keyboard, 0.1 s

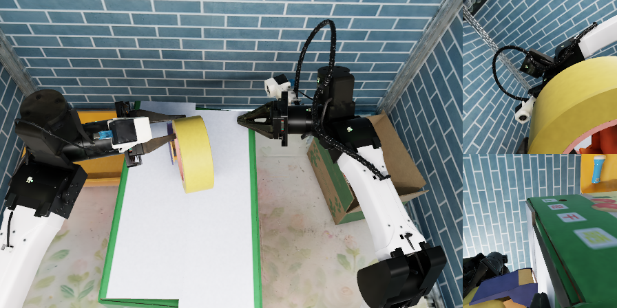R 48 567 428, -98 17 9, 17 99 -3, 0. L -66 461 333, 97 -1 22, 19 56 -81, 24. Camera 963, 3 85 52, 100 -4 0

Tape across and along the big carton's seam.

L> a1 s19 k1 e1 x24
